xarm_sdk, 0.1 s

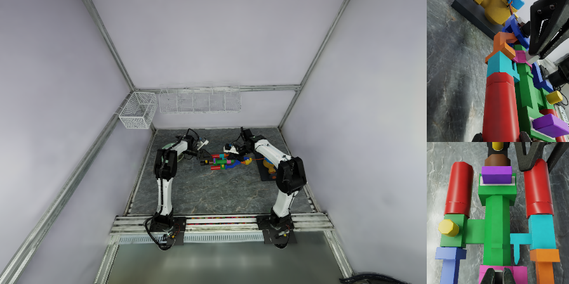R 346 -63 143, -2 71 -70, 100 1 -2, 8. L 384 62 109, -19 -95 -25, -73 -3 68, 24. Camera -108 38 889, 62 0 -78, -2 -100 -1
right.set_servo_cartesian([346.4, -63.4, 143.4, -178.4, -45.3, 89.3])
right.set_gripper_position(71)
left.set_servo_cartesian([384.1, 62.0, 108.6, 109.9, -43.6, -25.6])
left.set_gripper_position(221)

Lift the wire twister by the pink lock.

right.set_servo_cartesian([344.6, -57.8, 147.1, -178.4, -47.3, 90.7])
right.set_gripper_position(0)
left.set_servo_cartesian([383.9, 62.7, 109.1, 109.7, -43.5, -26.4])
left.set_gripper_position(0)
